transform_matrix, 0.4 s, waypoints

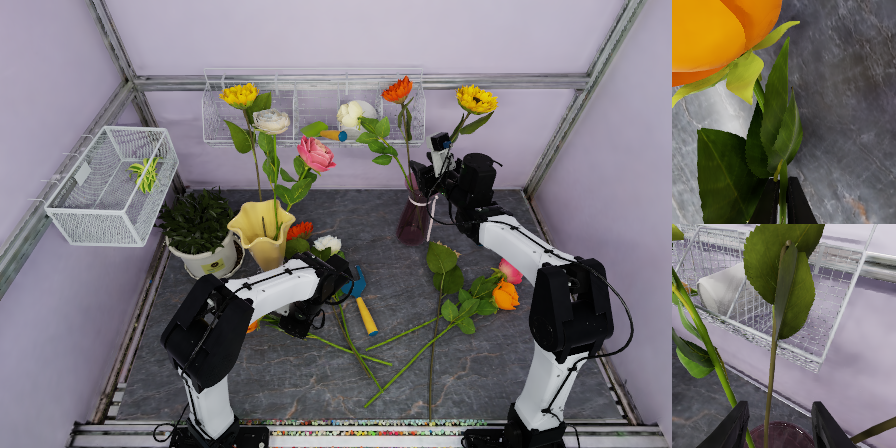R 569 -141 284, 89 44 -13, 45 -88 14, 47. L 246 171 51, 7 33 -94, 94 -34 -5, 4. Camera -139 64 889, 64 0 -77, 0 -100 0
right matrix: 0.050 0.451 0.891 0.569 0.185 -0.881 0.436 -0.141 0.981 0.143 -0.128 0.284; gripper: 0.047
left matrix: 0.333 0.940 0.069 0.246 0.883 -0.337 0.326 0.171 0.330 -0.048 -0.943 0.051; gripper: 0.004

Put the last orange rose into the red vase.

right matrix: 0.019 0.448 0.894 0.507 0.176 -0.882 0.438 -0.166 0.984 0.149 -0.096 0.303; gripper: 0.048
left matrix: 0.282 0.947 0.155 0.267 0.804 -0.321 0.500 0.218 0.523 -0.017 -0.852 0.103; gripper: 0.000
